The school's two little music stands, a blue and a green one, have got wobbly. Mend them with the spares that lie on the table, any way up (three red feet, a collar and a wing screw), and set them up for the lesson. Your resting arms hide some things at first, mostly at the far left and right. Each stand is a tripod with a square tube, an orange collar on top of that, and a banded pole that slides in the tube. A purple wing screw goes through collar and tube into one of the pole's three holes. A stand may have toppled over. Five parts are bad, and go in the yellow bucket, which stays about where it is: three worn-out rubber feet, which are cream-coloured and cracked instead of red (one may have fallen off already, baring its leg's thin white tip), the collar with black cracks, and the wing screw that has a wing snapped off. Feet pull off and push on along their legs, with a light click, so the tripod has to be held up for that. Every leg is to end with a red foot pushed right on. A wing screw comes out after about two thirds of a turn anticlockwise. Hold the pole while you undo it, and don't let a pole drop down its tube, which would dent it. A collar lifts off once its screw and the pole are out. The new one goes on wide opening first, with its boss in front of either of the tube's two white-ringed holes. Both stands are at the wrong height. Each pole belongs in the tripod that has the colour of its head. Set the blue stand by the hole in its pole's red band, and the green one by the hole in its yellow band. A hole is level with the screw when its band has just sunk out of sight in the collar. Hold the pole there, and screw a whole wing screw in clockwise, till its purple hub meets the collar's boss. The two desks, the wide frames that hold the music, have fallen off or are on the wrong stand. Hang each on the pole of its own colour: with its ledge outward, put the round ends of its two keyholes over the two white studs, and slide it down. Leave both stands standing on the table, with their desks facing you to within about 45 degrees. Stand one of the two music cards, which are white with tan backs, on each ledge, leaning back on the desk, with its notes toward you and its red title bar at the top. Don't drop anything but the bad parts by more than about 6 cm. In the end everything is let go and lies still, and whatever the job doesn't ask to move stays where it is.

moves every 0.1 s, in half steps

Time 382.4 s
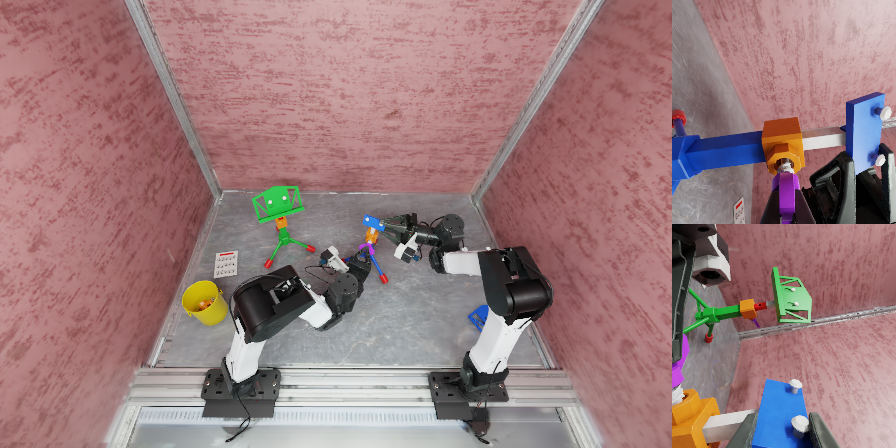C551 R535659378402495518508402516032 L528676369539498592519403489007

R498502497 L503504505559494647500
R498502497 L503504505559494649500
R498502497 L503504505559494649500
R497502495 L502506503559494649500
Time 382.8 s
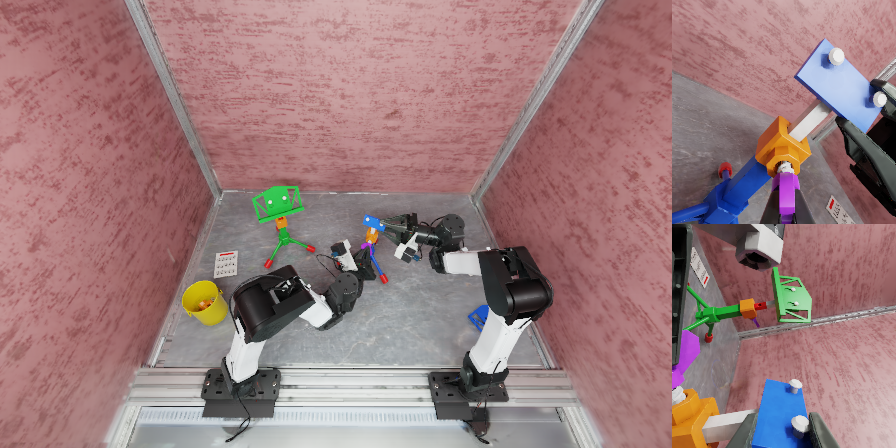C551 R535659378402495518508402516032 L528676369540498592575443467007

R497502495 L502506503559494649500
R497502495 L502506503561494648500
R497502495 L504506502561494648500
R498502497 L505506504561494648500
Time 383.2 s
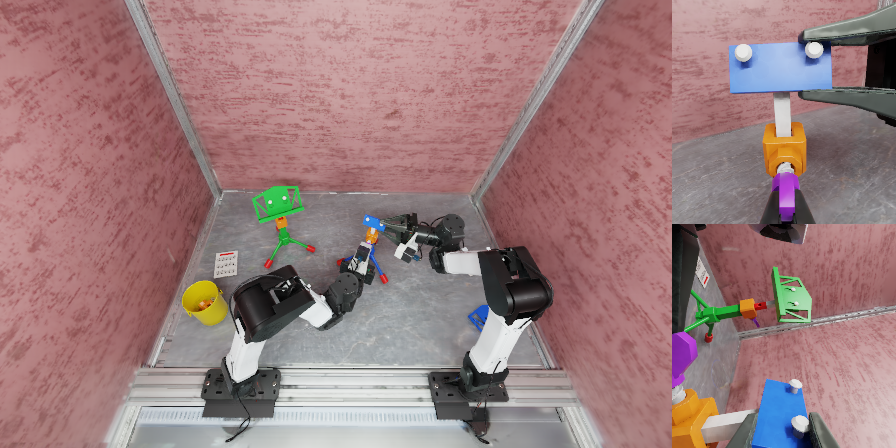C551 R535659378402495518508402516032 L528676369539499592591514461007

R498502497 L505506504561494648500
R498502497 L505506504559494647500
R498502497 L505508504559494647500
R498502497 L505508504559494647500
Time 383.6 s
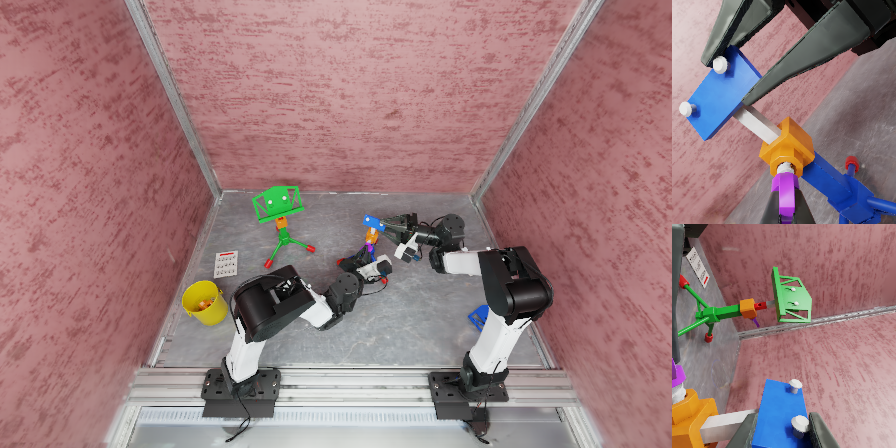C551 R535659378402495518508402516032 L528676369539499592558578476007

R498502497 L505506504559494647500
R498502497 L505506504559494647500
R498502497 L503506505559494647500
R498502497 L503506505560494644500
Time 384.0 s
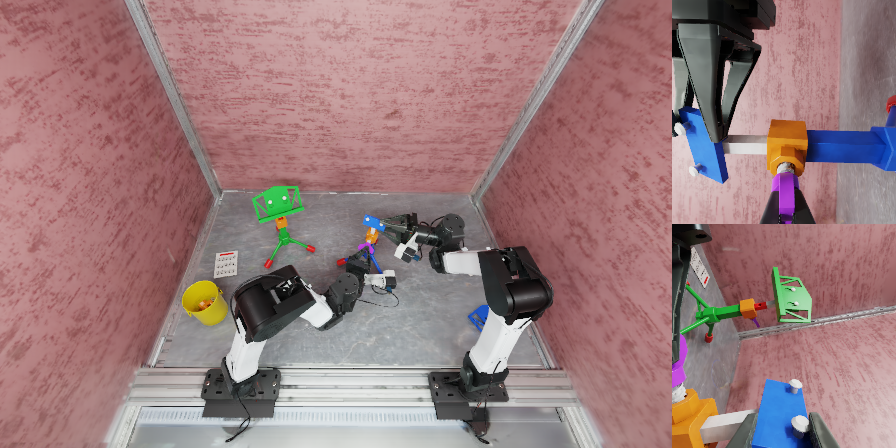C551 R535659378402495518508402516032 L528676369538499592494600504007

R498502497 L503506505542496605500
R498502497 L503504505526498565500
R498502497 L503504505514500534500
R498502497 L505504504507500517500
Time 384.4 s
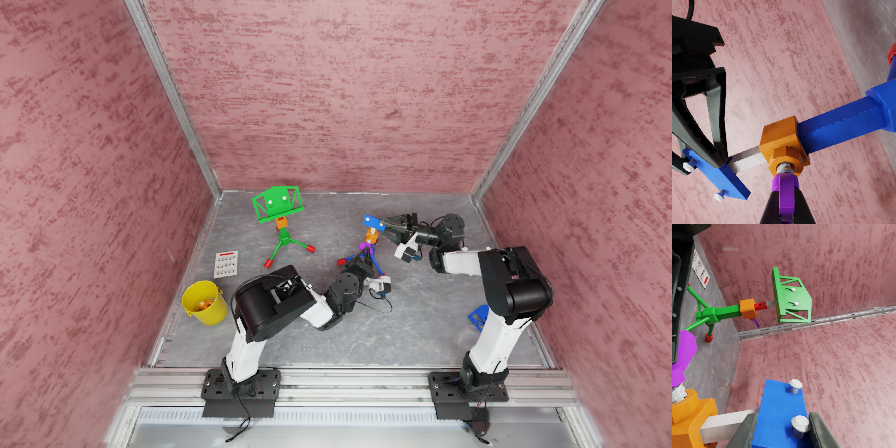C551 R535659378402495518508402516032 L528676369538499592461591517007

R498502497 L505504504504500509500
L505502504
R498502497 L505502504
R498502497 L503502505
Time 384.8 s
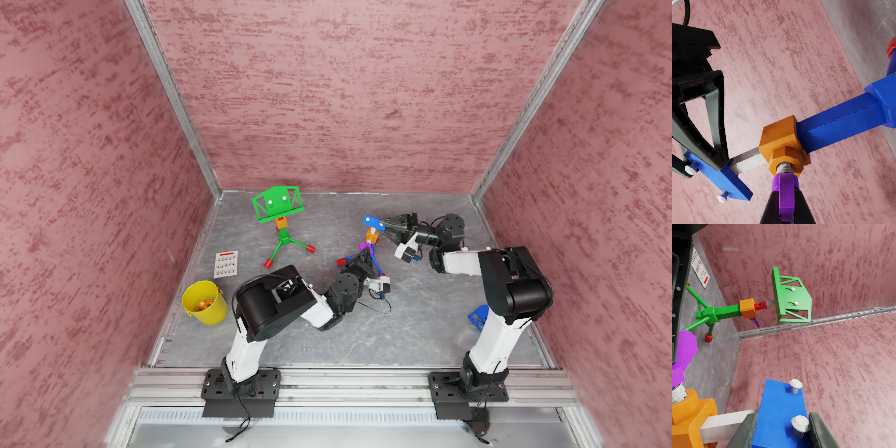C551 R535659378402495518508402516032 L528676369538498592458589519007

R498502497 L503502505
R498502497 L503502505
R498502497 L502502503
R498502497 L504502502
R498502497 L502502503
R498502497 L502502503
R498502497 L502502503
R498502497 L502502503
R498502497 L504502502481502459500
R498502497 L504502502465504422500
R498502497 L503500500450506388500
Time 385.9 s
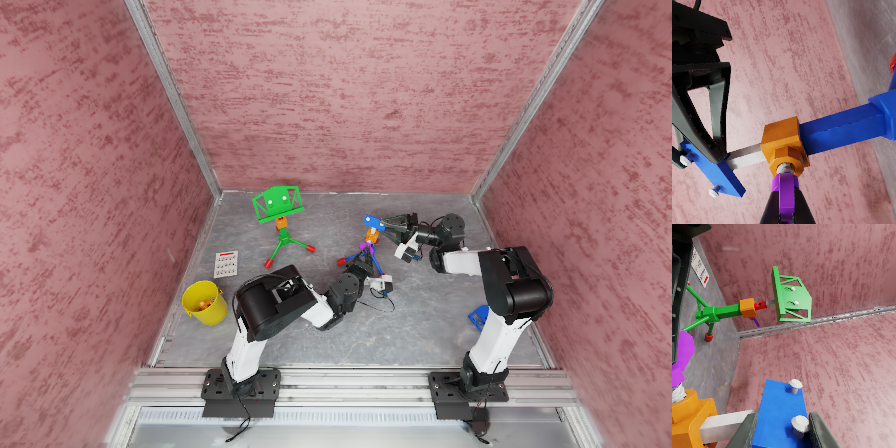C551 R535659378402495519508402515032 L528676369538498592476596512007

R498502497 L501500502443506371500
R498502497 L501500502439506362500
L500498500438506357500
R501502504 L499496498438506353500
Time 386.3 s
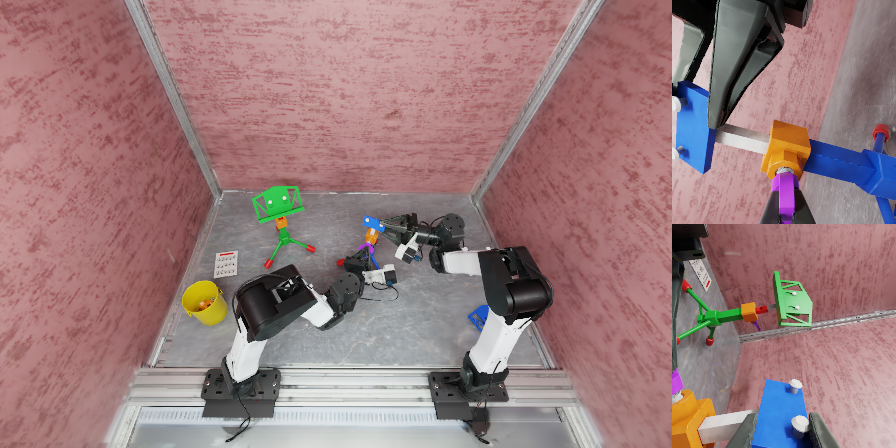C551 R535659378402495517508401515032 L528677370538499592537592485007

L499496498438506353500
L498496497437506351500
L498498497437506351500
L498498497436506354500
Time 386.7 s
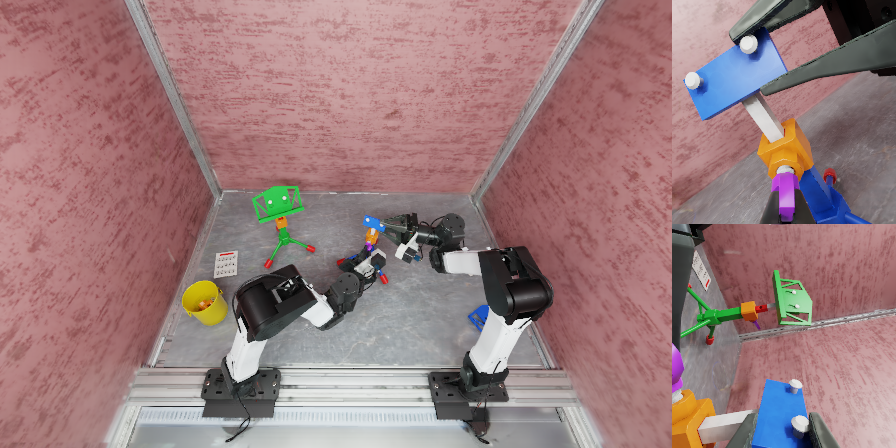C551 R535659378402495517508402516032 L528677370539499592585540465007

L498498497436506354500
L498500497436506354500
L497500495436508354500
L497500495436508354500
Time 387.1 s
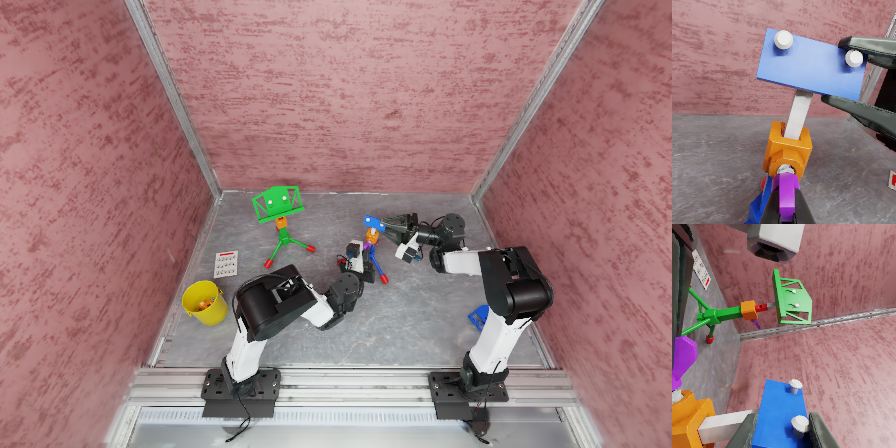C551 R535659378402495517508402516032 L528677370538499592587467463007

L497500495437508356500
L497500495437508356500
L497500492437508356500
L497502492437510356500
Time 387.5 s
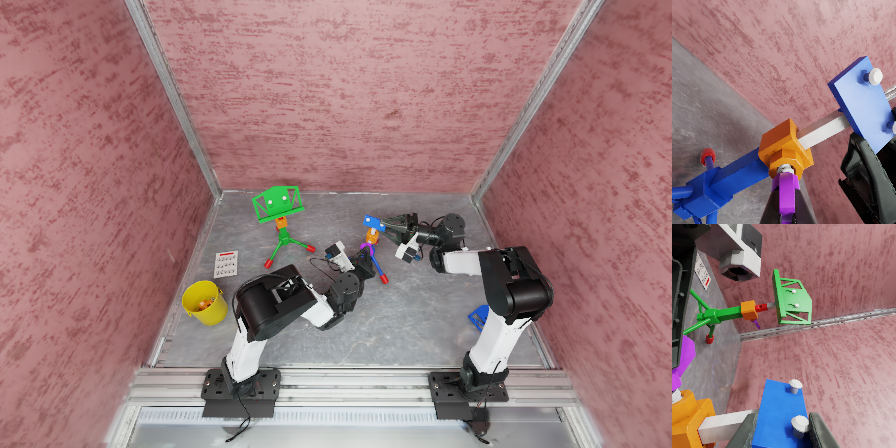C551 R535659378402495517508402516032 L528677370538498592543412481007

L497502492437510356500
L497502492438510357500
L499500491440510356500
L497500485455508395500
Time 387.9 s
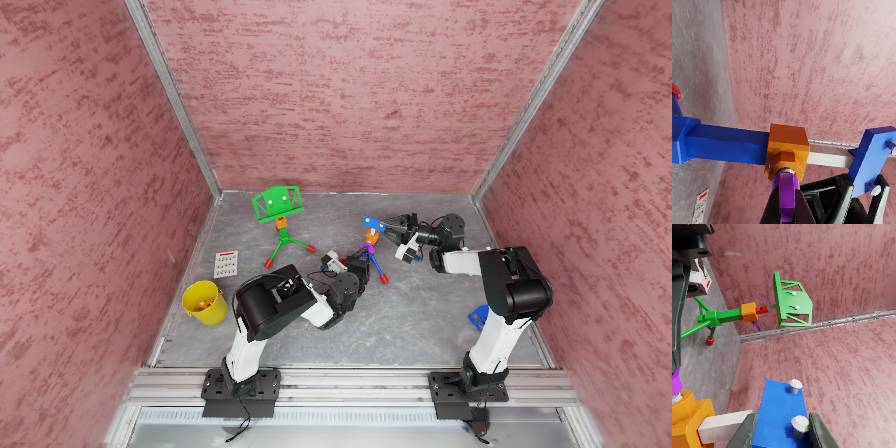C551 R535659378401495516507401515032 L529677370538498592478403507007

L495500479471506435500
L496498481485504464500
L496498481492504481500
L496498483495504489500
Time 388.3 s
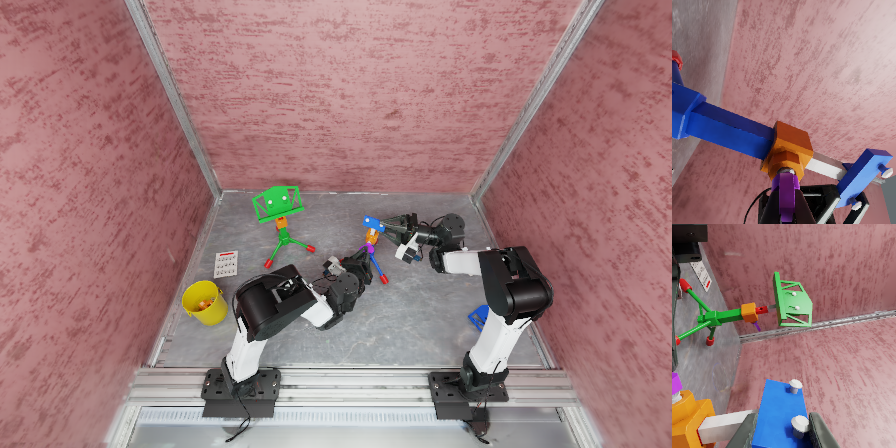C551 R535659377401495516507401515032 L528677370538498592459410515007

L494498485497502495500
L494498485
L496498483
R501502504 L495498486
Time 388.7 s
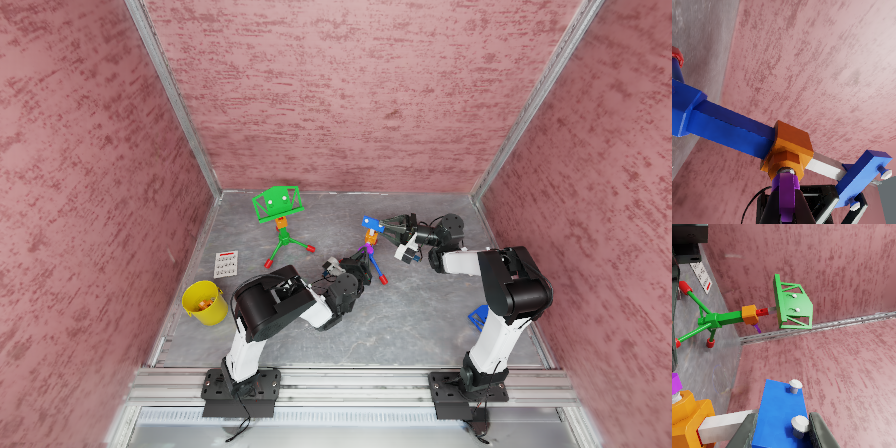C551 R534659377401495515507402516032 L528677369538499592458411516007

R505502507 L497498490
R509502509 L500498493
R509502509 L499498496
R509502509
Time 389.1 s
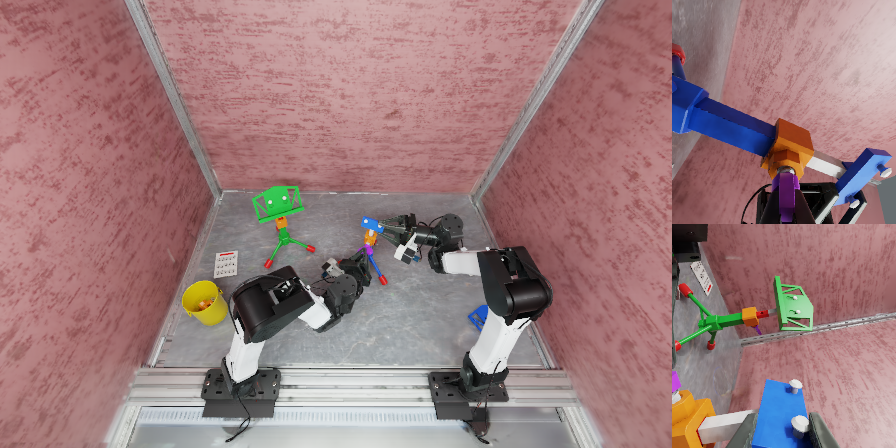C551 R533659377401495515507402516032 L527677368539499592458411517007

R509502509
R509502509
R507502507
R507500507 L502498503
R505502507 L502498506
R502502503 L503498510502502499500
L505498514
L504498512
L507498510
L509498509
L509498509
L509496509
L507498510
L509496509519500538500
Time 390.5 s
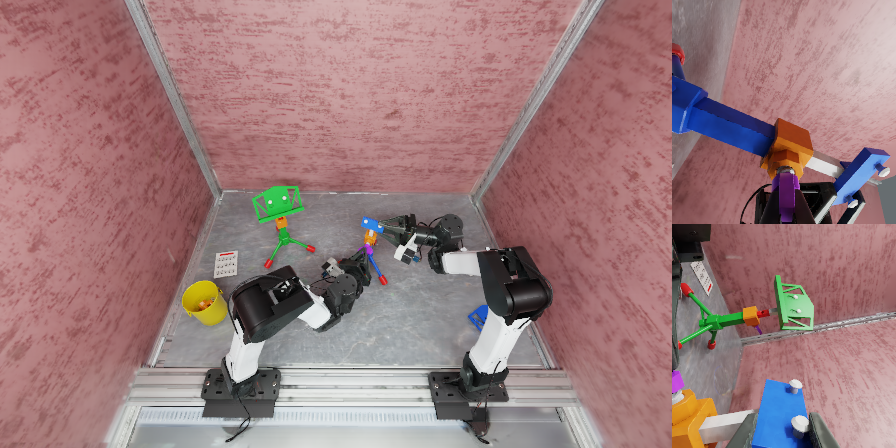C551 R534660377401495515507402516032 L527677368539499592459410516007

L507496507535498578500
L506496505548498610500
L505496504556496627500
L505496504560496637500
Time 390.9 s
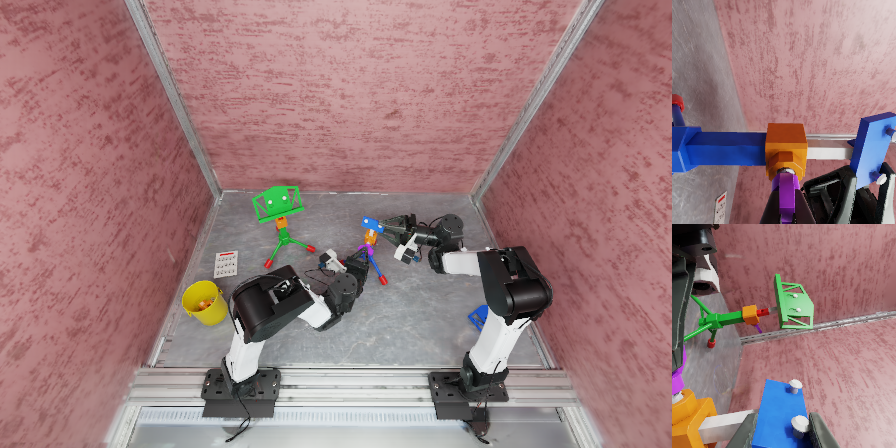C551 R534660377401495516507402516032 L528677369539499592505400497007

L507496503562496640500
L507496503562496643500
L507498503563496644500
L508498504563496644500
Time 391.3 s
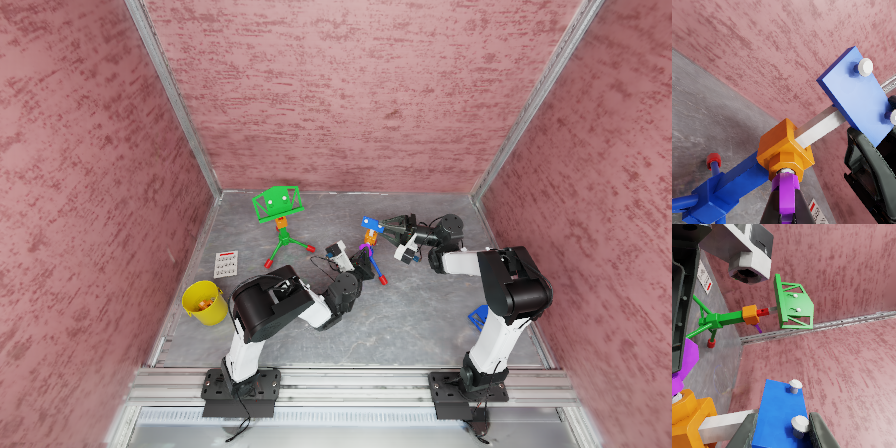C551 R534660377401495516507402516032 L528677369539500592565429472007

L507498503564494646500
L507498503564494646500
L507498503564494646500
L505500504563494644500
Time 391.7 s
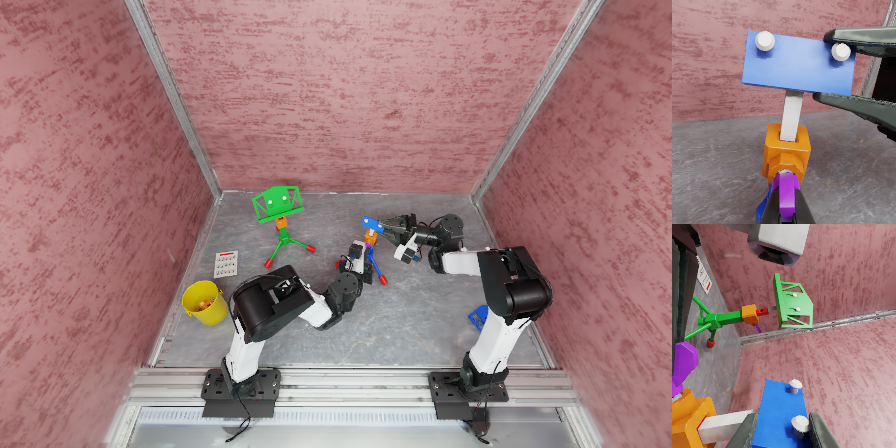C551 R534659377401495516508402517032 L528677369539500592592496461007

L505500504563494644500
L503500505563494644500
L503500505564494643500
L502502503565494645500
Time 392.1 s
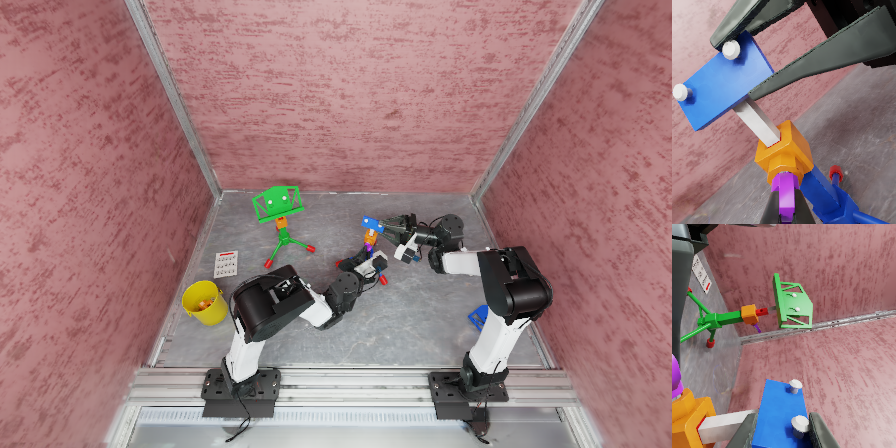C551 R534659377401495516508402516032 L528677370539500592570565470007

L504500502564494643500
L504500502564494643500
L501500502563494641500
L500500503563494641500
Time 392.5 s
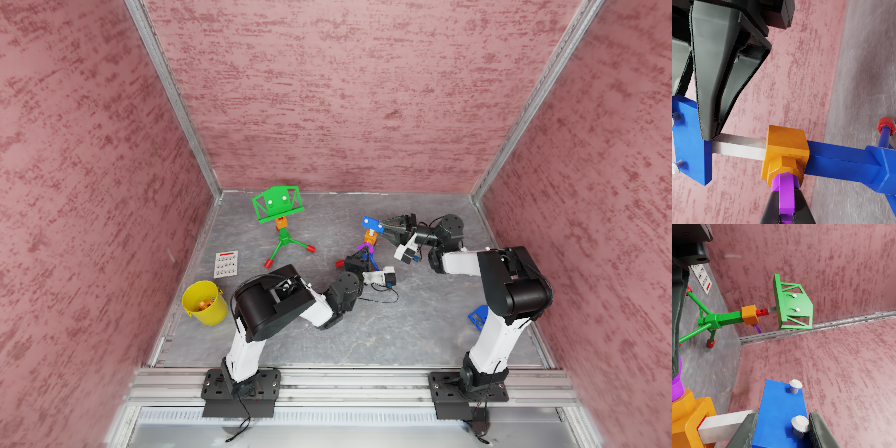C551 R534659377401495516508402516032 L528677370539500592510599495007

L500500503565494640500
L500498503547494601500
L500498503531496561500
L498496501517496532500
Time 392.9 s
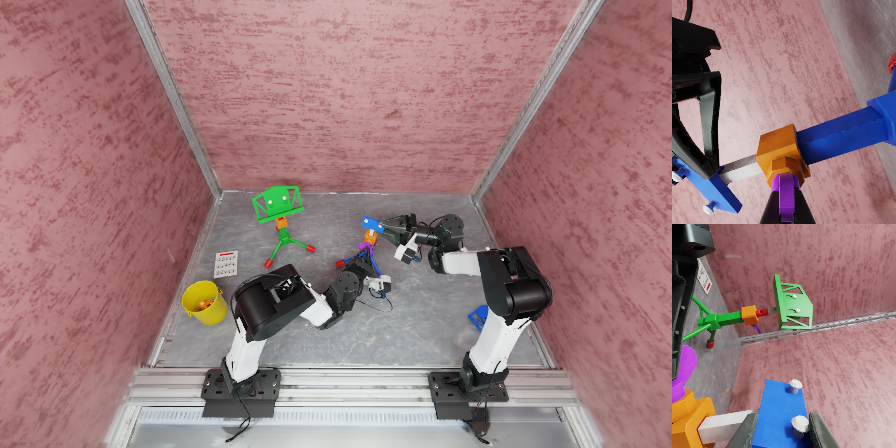C551 R534659377401495516508402516032 L528677370539500592463592515007

L500498503510496515500
L498498501507498507500
L500496503506498501500
L498496501
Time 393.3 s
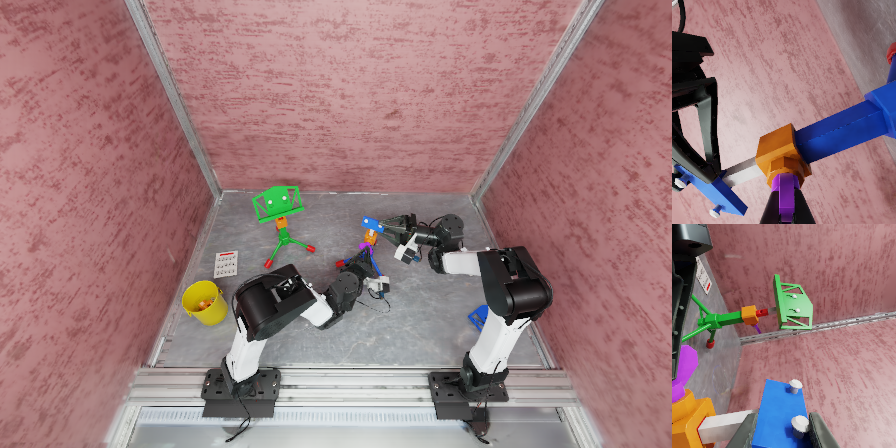C551 R534659377401495516508402516032 L528677370539499592458589518007

L498496501
L498496501
L498496501
L498496501
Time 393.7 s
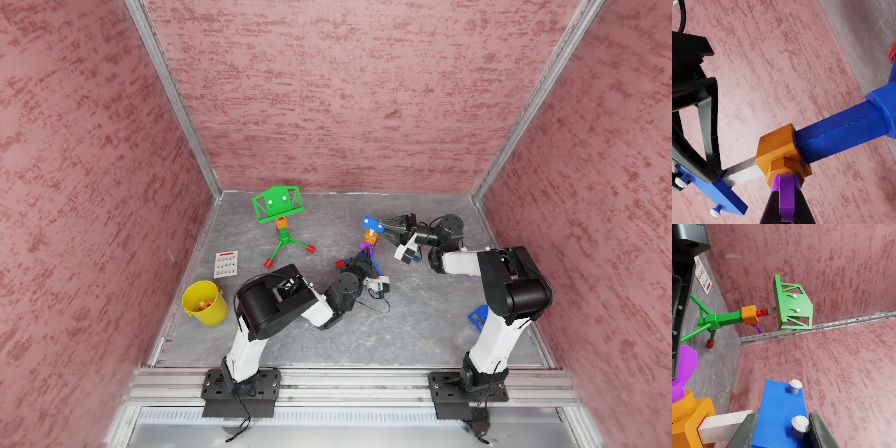C551 R534659377401495516508402516032 L528677370539499592458589519007

L498496501
L498496501
R501500502497502500530 L498496501499498498525
R501500502500502500530 L498496501499498498525
R500496500500500500518 L498502501500500500514
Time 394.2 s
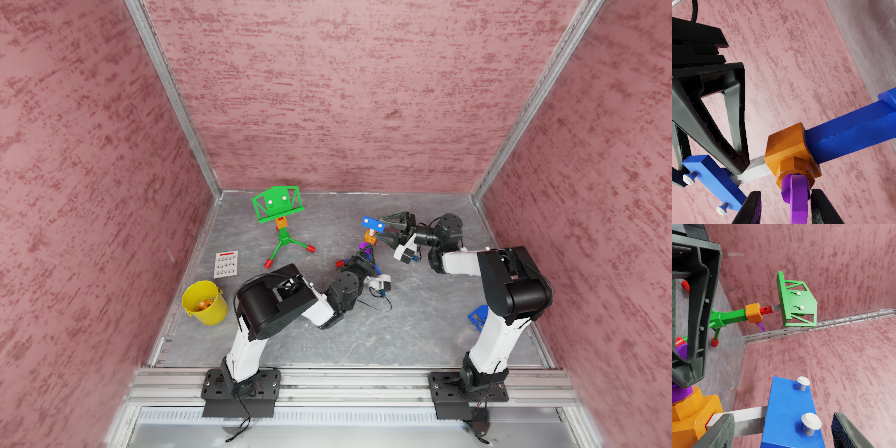C551 R534661377401496516507402518061 L529676370539497592460589520031

R500490497 L496510498
R500490497 L496510498
R500490497 L496514498
R526492489 L488514479496500505500
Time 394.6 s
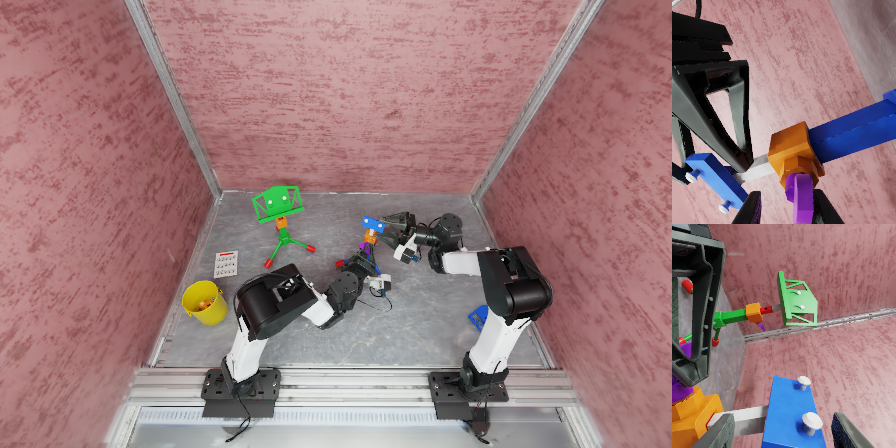C551 R534661377401496517507402517061 L529675370539496592460589520031

R553494482504496502500 L480516458496500505500
R578506479492502499500 L473512441
R585514479480508497500 L474490435
R558510478480504497500 L479472456504498492500
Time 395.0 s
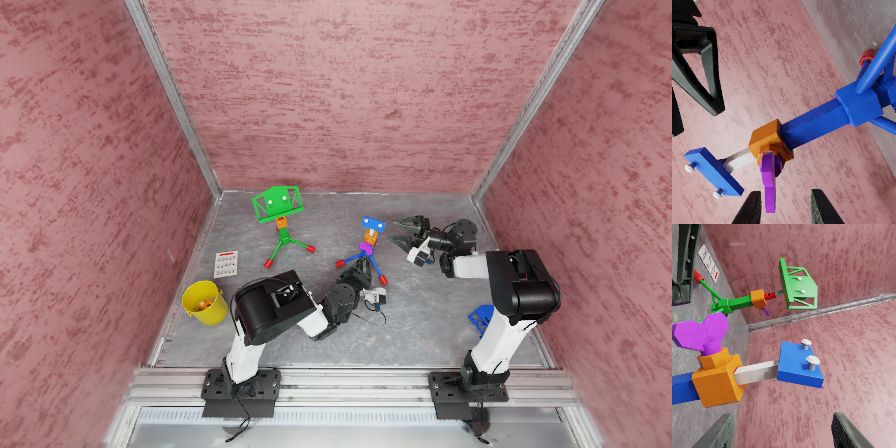C551 R546663377403498523507403522061 L526681362540502592456588518031

R534506479480504497500 L485470479504496492500
R521510481478506496500 L488476494504496492500
R522518479475512496500 L490484497502496496500
R527520486474516494500 L492486496
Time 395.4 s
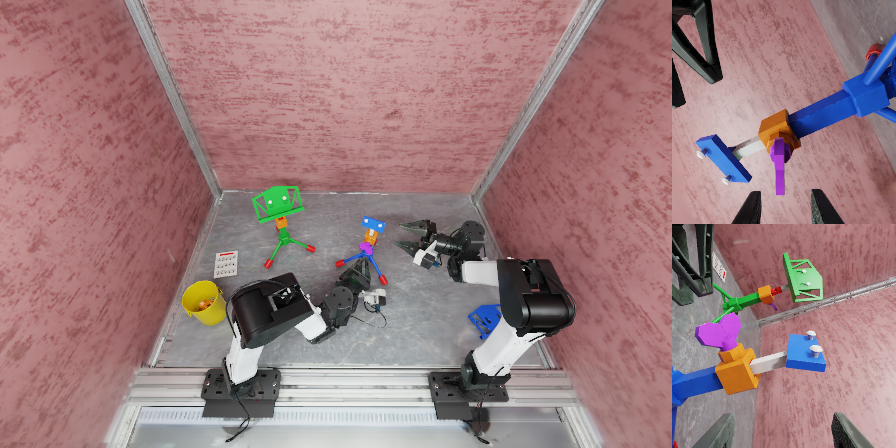C551 R550665374404502526507405532061 L525679361539500592457588518031

R537524486473524492500 L494486495
R544530483469530490500 L495486496
R550534477466534487500 L497488495
R552536476464534487500 L498494497
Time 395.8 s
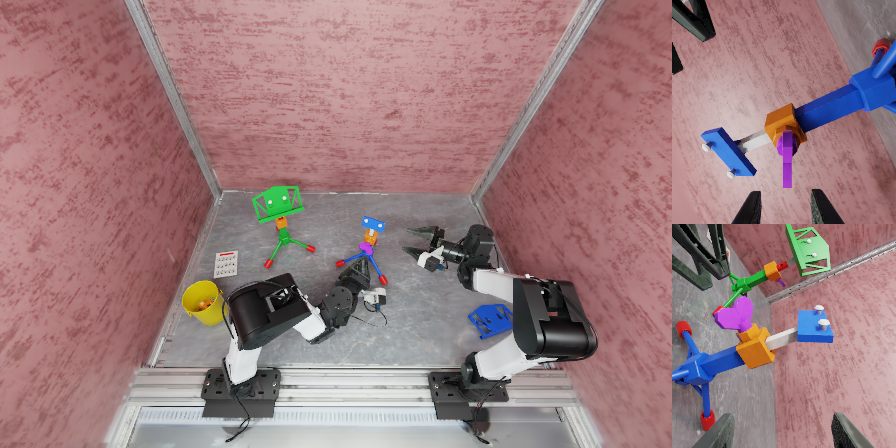C551 R556667371409510540509410542061 L524677360538498592458589519031

R552540476461534486500
R550548474459534487500
R551550471456534487506
R551550469456534487505
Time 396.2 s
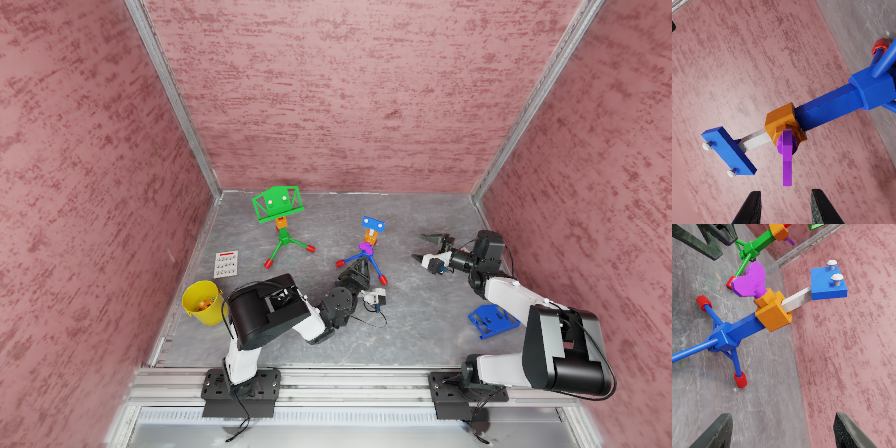C551 R564671368419524553512418555065 L524677360538498592458589519031

R552546470458534488500
R551546469458534488500
R550548467456534490500
R551546464456534490500
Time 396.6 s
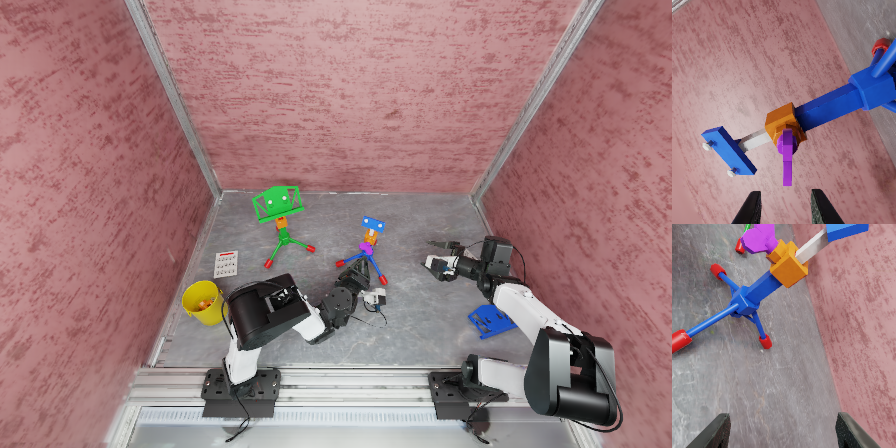C551 R572676365431540561518428567066 L524677360538498592458589519031

R551542464458534488500
R552538466459534490500
R551532469461534490505
R551524471461534490505
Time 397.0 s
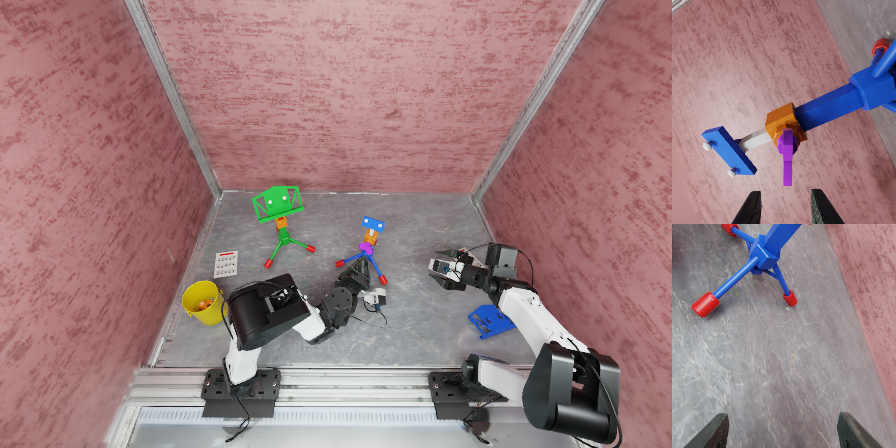C551 R580683360445556562526441577069 L524677360538498592458589519031

R552518473464536491500
R552516473464536491500
R552516473463538492500
R552516473463538492500
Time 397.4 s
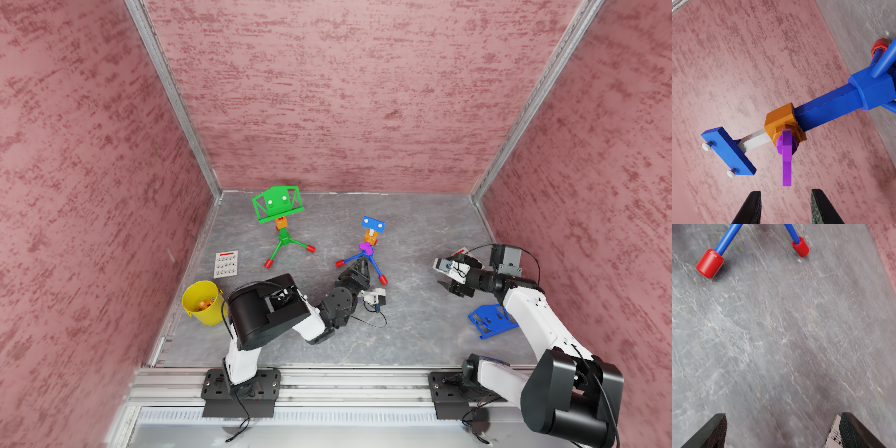C551 R588687356460570559536453581071 L524677360538499592458589519031

R552516473463538492500
R551520471463538492500
R551522471463538492500
R552524470463538492500
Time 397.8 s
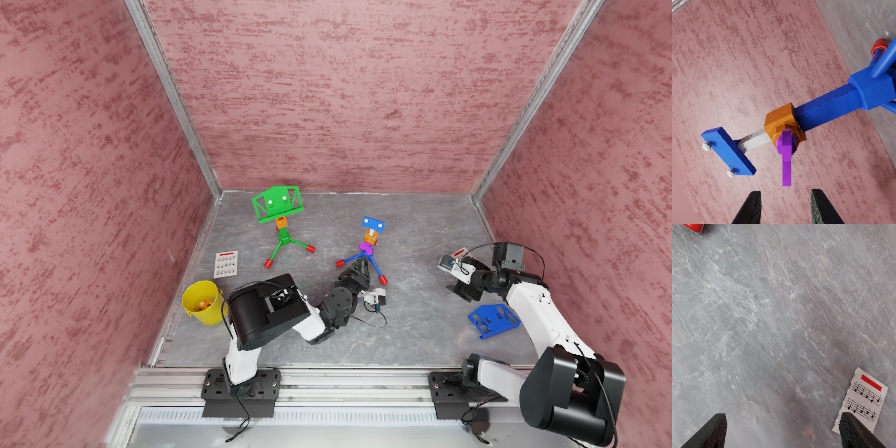C551 R596691352475582551548465580071 L524677360538499592458589519031

R552522470463538492505
R551520471463540492505
R551520471463540492500
R551520471463540492500
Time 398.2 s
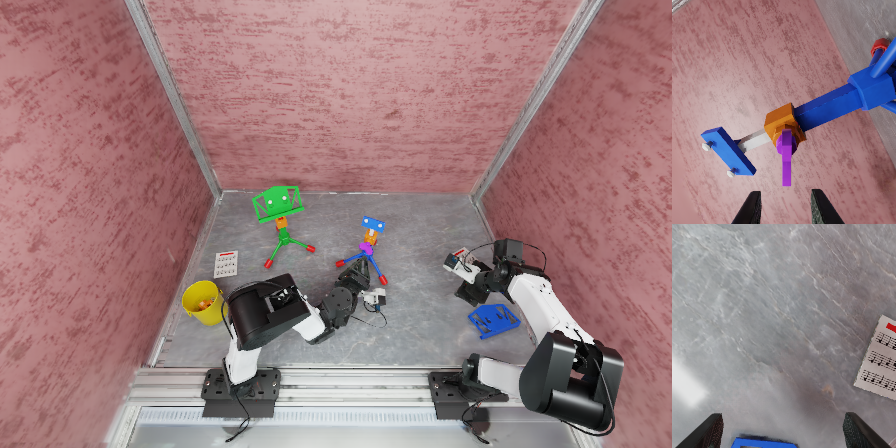C551 R604695348488592538560476576075 L524677360538499592458589519031

R551520469463540492500
R550518470463540492500
R549518468464540491500
R549518468464540491500
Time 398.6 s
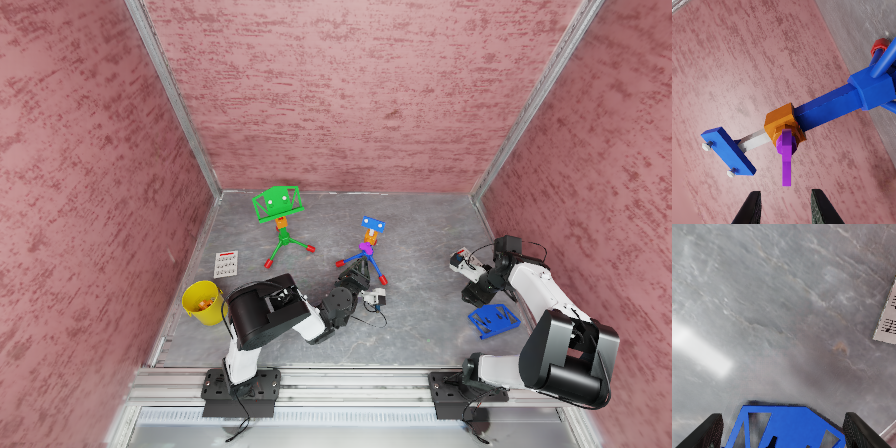C551 R611699344499598522572485567075 L524677360538499592458589519031

R549518468464540491505
R549518468464540491505
R549518468464538491500
R546518465463538492500
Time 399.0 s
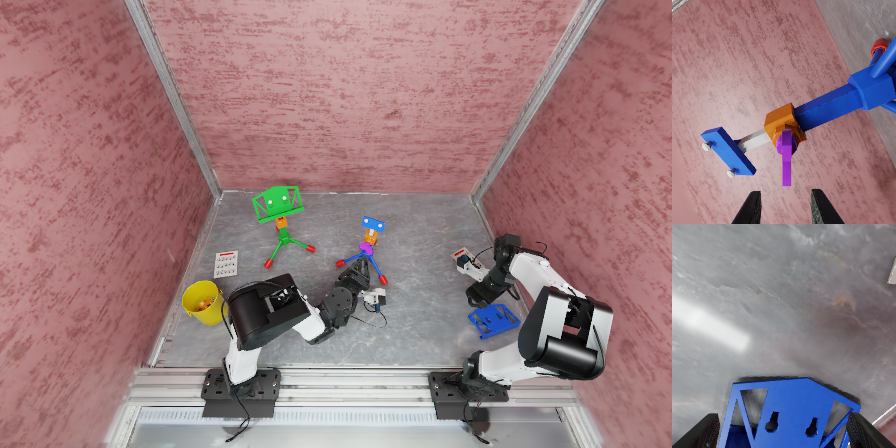C551 R619703341507600504583492555080 L524677360538499592458589519031

R530510474474528494500
R526508474475528496500
R523506477478526496500
R525508480478526496500
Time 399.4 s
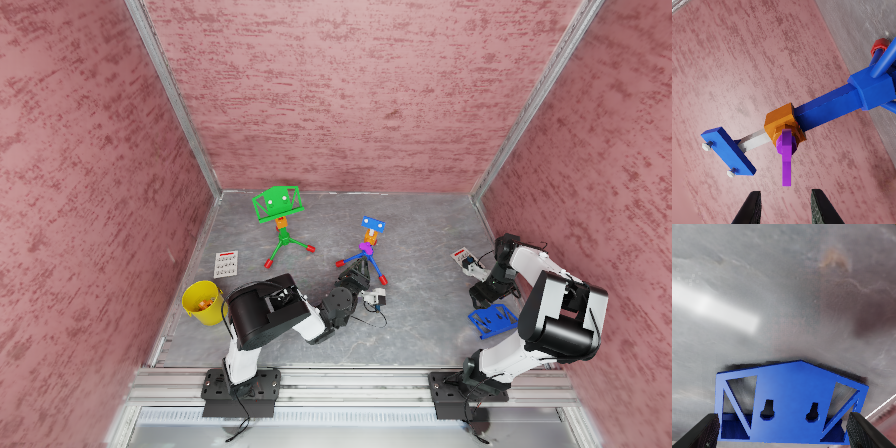C551 R624705339511599492589494545080 L524677360538499592458589519031

R517506483483520500500
R513504484486516500500
R511502485486516500500
R511504485486516500500
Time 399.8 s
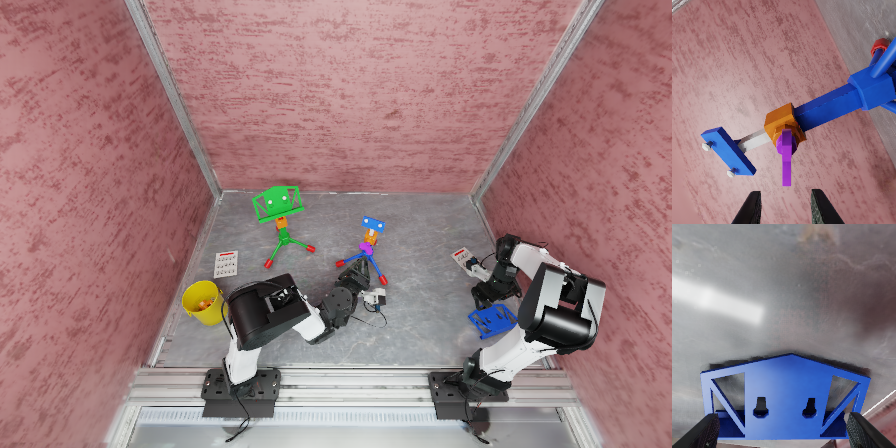C551 R627707337512598485592495539080 L524677360538499592458589519031

R513504484483516500500
R513504484483516500500
R511502485486514500500
R505500487488512501500
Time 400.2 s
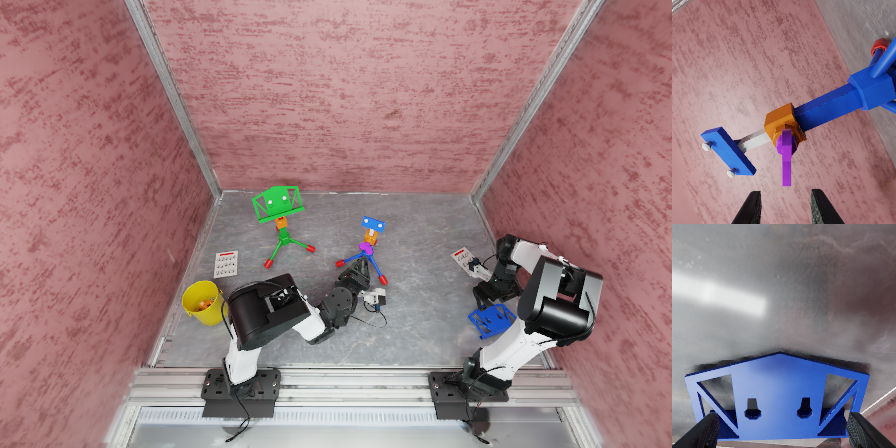C551 R629708337512597479594495534080 L524677360538499592458589519031

R500498486492508503500
R497496490492506503500
R497496490493504505500
R497496490493504505500
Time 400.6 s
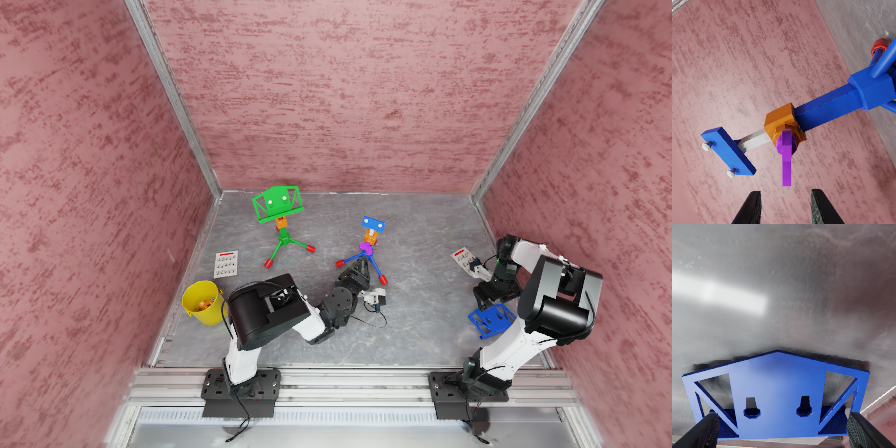C551 R629708336512597478595495532080 L524677360538499592458589519031

R496496491495504503500
R496496491495504503500
R495498493
R498500497
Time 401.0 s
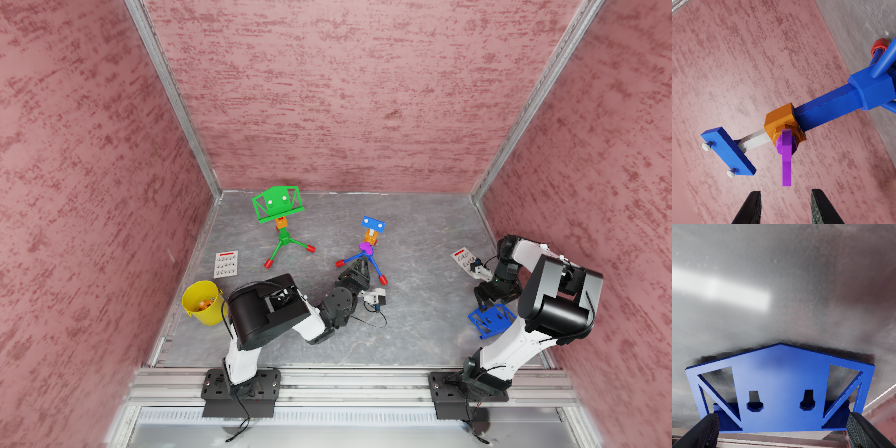C551 R629708335511596476595497531080 L524677360538499592458589519031

hold
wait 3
R502514499
R503526498503500500500
R504536495
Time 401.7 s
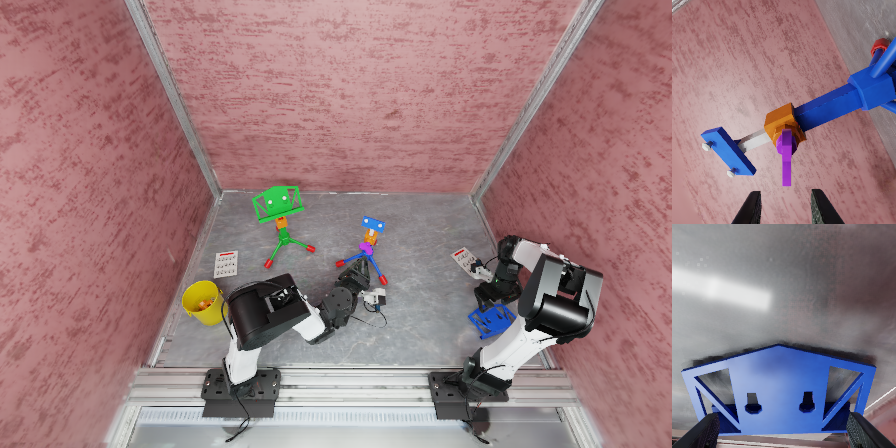C551 R630709335510596476595497530080 L524677360538499592458589519031

R503540493
R501536494
R502526499
R500522497
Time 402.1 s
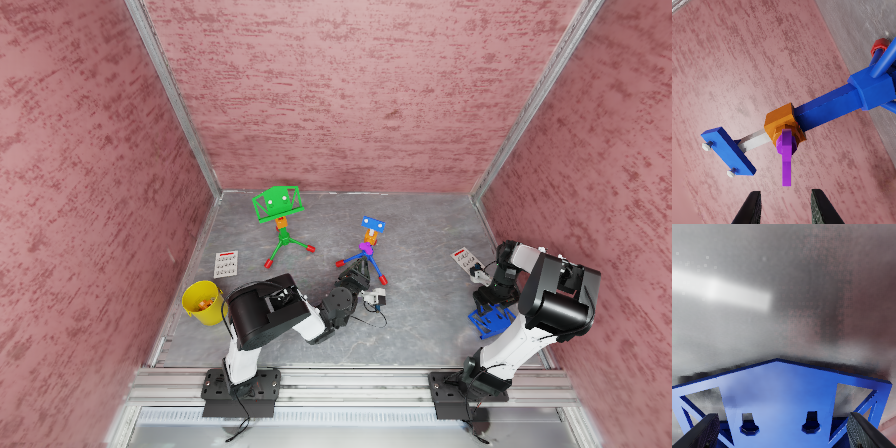C551 R630713334510596476596497529080 L524677360538499592458589519031

R498522494
R497524490500496503500
R497526490
R499524491
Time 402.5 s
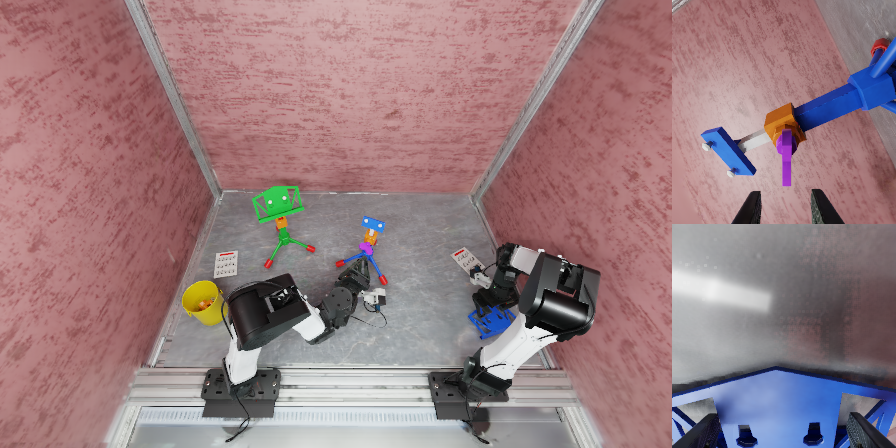C551 R630715333510596475596497528080 L524677360538499592458589519031

R498518494
R497512495500494503500
R496510498500494503500
R495510496
